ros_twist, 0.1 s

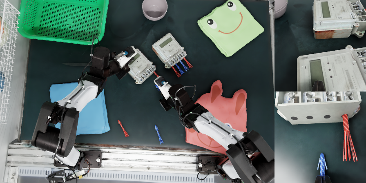R 306 -43 16, 46 45 -76, 68 -73 -2, 5. L 429 98 64, 48 -67 -57, -82 -58 -2, 0. Camera 175 59 940, 13 1 -99, 4 -100 0

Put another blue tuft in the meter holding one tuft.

right_twist: {linear: {x: 0.038, y: 0.020, z: -0.004}, angular: {x: 0.00, y: 0.00, z: 0.00}}
right_gripper: {position: 0.000}
left_twist: {linear: {x: 0.000, y: 0.000, z: 0.000}, angular: {x: 0.00, y: 0.00, z: 0.00}}
left_gripper: {position: 0.000}
